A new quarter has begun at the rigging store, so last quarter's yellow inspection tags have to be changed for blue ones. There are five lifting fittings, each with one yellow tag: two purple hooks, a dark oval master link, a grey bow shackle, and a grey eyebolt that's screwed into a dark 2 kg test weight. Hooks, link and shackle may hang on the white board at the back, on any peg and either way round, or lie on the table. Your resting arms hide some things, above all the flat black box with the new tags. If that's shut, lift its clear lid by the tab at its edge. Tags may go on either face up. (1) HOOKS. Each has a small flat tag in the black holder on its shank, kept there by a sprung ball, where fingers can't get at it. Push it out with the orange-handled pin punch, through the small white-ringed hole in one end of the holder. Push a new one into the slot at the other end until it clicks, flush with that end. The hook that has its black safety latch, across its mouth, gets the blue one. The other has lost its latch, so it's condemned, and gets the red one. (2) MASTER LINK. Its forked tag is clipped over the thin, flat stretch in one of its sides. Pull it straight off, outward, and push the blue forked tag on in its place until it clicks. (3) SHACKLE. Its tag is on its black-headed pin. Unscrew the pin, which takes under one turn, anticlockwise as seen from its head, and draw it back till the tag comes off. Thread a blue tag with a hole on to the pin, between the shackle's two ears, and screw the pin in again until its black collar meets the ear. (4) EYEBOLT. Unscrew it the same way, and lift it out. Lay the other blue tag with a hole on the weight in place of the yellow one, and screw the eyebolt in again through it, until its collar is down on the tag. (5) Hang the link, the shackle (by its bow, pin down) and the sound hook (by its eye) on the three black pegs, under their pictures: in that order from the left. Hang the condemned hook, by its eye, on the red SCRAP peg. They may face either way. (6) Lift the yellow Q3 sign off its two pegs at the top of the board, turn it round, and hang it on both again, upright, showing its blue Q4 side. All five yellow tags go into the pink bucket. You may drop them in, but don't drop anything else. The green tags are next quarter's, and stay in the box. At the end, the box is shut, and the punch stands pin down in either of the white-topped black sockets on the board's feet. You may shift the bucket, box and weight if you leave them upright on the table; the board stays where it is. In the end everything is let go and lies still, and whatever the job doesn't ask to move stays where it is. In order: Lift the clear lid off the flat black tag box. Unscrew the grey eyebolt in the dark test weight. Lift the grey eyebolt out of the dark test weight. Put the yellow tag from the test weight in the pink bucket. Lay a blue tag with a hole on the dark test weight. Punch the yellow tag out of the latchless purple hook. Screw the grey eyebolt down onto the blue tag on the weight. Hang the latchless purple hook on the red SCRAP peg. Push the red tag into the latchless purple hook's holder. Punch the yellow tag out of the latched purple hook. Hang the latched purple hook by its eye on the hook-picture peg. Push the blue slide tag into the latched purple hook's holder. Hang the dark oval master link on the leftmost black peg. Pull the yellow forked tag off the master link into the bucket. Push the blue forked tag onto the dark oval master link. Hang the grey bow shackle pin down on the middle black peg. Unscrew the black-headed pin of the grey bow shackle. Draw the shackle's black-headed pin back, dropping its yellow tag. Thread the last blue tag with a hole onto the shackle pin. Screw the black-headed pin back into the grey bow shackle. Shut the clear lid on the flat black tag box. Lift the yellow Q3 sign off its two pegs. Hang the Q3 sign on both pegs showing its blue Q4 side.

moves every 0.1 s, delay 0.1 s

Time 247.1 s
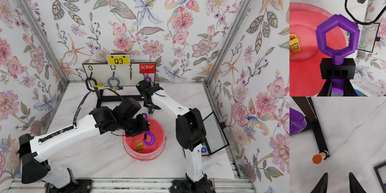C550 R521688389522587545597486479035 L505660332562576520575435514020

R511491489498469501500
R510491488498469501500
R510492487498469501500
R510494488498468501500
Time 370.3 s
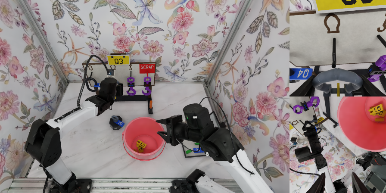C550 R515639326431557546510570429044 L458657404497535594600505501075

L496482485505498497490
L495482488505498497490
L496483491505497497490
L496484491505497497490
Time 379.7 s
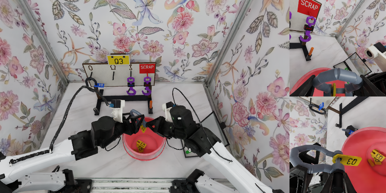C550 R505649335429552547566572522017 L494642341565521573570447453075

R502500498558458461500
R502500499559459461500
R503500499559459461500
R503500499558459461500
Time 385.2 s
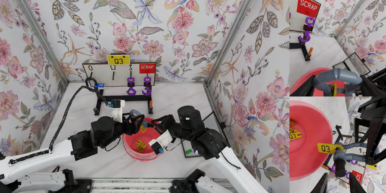C550 R511646331429551547468416543036 L494642340566520572569446452075

R501496493440540540500
R501495494439541541500
R501495494438542541500
R501495494438542541500
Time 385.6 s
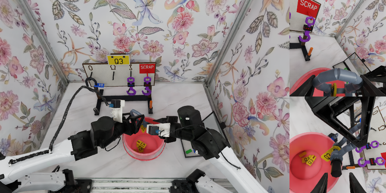C550 R511646331429551548522451584036 L494642340566520572569446452075

R501495494438542541500
R501494495439542541500
R501494495439542542500
R501494495439543542500
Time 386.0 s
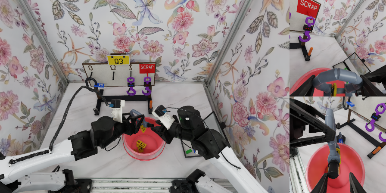C550 R511646332430552548564517575036 L494642340566520572569446452075

R501494495439543542500
R501494496439543541500
R502494496439543541500
R502494496440542541500
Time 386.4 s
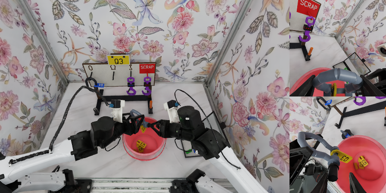C550 R511647332430553549566573517036 L494642340566521572569446452075

R501494496440542541500
R502494496440542541500
R502494496440543540500
R502494496457531529500
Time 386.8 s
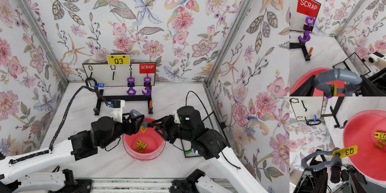C550 R512647332430553547527581448036 L494642340566521572569446452075

R502494496474519518500
R503494497487509509500
R503494497494505504500
R502494497498502502500
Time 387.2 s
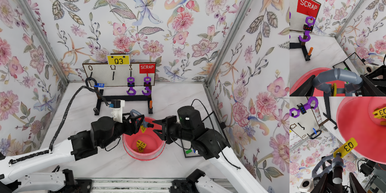C550 R512647331430554547506570429036 L494642340566521572569446452075

R502494497
R503494498
R502496498
R501498498
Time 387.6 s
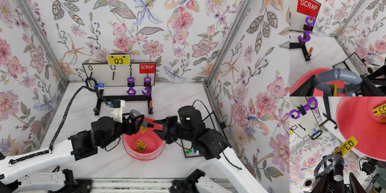C550 R512646331430553547504569428036 L494642340566521572569446452075

hold
hold
hold
hold
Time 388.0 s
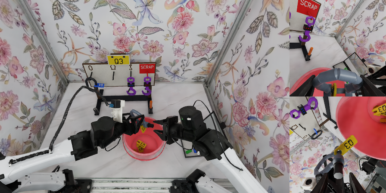C550 R512646330430553547504569428036 L494642340566521572569446452075

R493502502501498499500
R487503502
R488503502
R489503506
R491504510
R492503508
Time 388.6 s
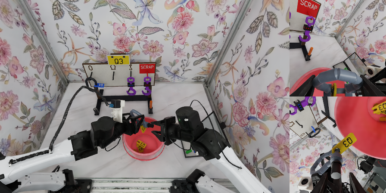C550 R509646330429554546507570429036 L494642340566521572569446452075

R493504506
R496504505
R497505504
R497506504499501501495
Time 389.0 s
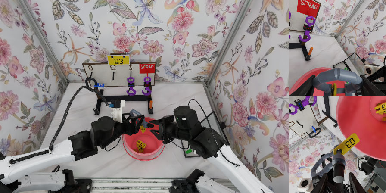C550 R508647331429554546507570429036 L494642340566521572570446452075

R497505504499501501495
R498505503499500500495
R498504502499500500495
R499502501499500500495
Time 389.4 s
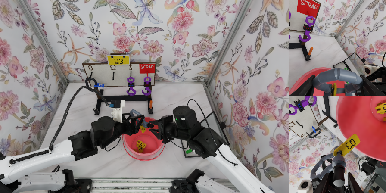C550 R508648332429554546506570428029 L494642340566521572570446452075

R500502500499500500495
R500501500500500500495
R500501500500500500495
R500500499500500500495
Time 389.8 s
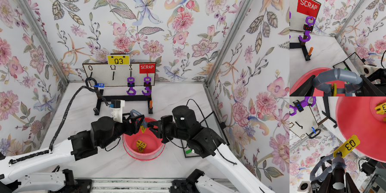C550 R507648332429554546506569428022 L494642340566521572570446452075

R501499499500500500495
R500499500500500500495
R500499499500500500495
R500499499500500500495
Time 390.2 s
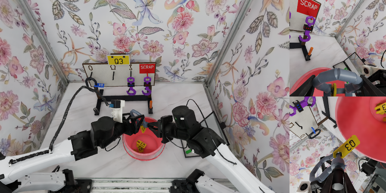C550 R507648332429554546506569428017 L494642340566521572570446452075

R501499500500500500495
R501499500516488490508
R501499499532477480500
R500499499546467471500
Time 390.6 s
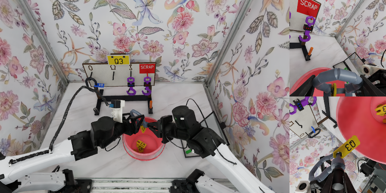C550 R507648332429554546515575436017 L494642340566521572570446452075

R501499499553462466500
R501499499557459464500
R501498499559458463500
R501498499560458463500
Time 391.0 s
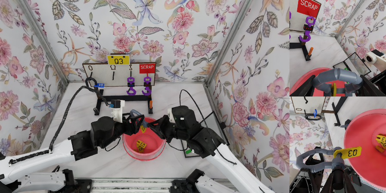C550 R507648332429553546556583490017 L494642340566521573570446452075

R501498499560457462500
R501497499561457462500
R501497499561457462500
R502496500551464469500
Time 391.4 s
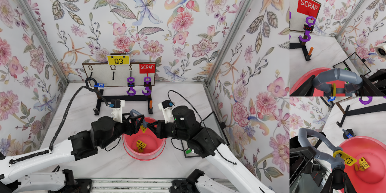C550 R507648332429553546570546555017 L494642340566521573570446452075

R504496500541472475500
R503495499532477481500
R504494498528480483500
R504494497526482485500
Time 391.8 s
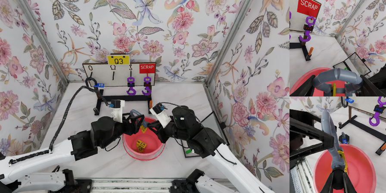C550 R507648332428552546558508581017 L494642340566521573570446452075

R505493497525483485500
R505493497524483486500
R505493497524483486500
R505493497524483486500
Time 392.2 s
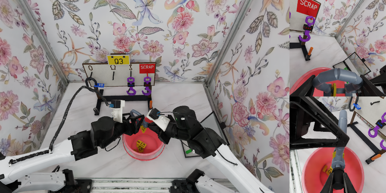C550 R507647331428552546543482588017 L494642340566521572569446452075

R505492496524484486500
R506492496524484486500
R506492496523484486500
R506492496523483486500
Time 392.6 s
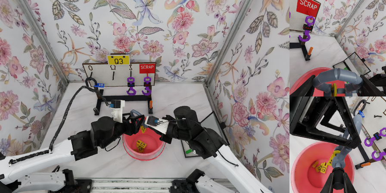C550 R508647331428552546526458587017 L495642340566521572569446452075

R505492496523483486500
R505493496517488490500
R504493497511493493500
R504493497506496497500
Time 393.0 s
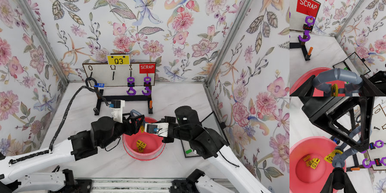C550 R508647330428552545509442581017 L495642340566521572569446452075

R504493497503498498500
R503493497
R503494497
R502495498
